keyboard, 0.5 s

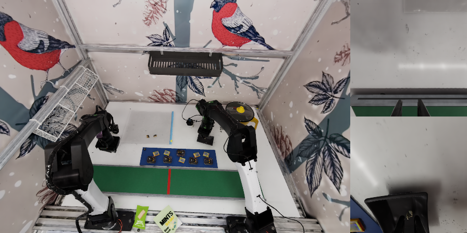R 184 767 515, 2 100 -2, 45 1 89, 9. L -320 731 392, 0 100 -1, 100 0 -4, 19. Camera 809, 1 75 66, 100 -1 0

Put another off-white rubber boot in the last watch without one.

R> f10 s1
